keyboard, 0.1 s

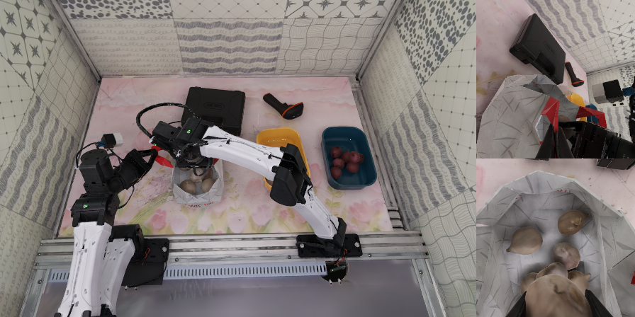R -117 777 431, -3 93 37, 100 2 2, 49. L -237 708 410, 46 37 81, 57 -82 6, 4. Camera 925, 1 87 49, 100 -1 0

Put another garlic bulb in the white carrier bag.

R> f4 w3 x5 L> x4
